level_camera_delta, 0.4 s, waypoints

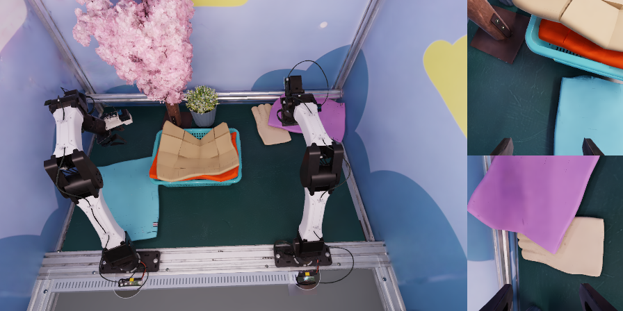R 233 802 723, 9 82 56, 8 55 -83, 64. L -419 798 599, 47 84 26, 34 10 -93, 64. Camera 984, 1 84 54, 100 -1 0

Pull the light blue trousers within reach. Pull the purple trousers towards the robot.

R576611544491531515501 L467619483487514500501
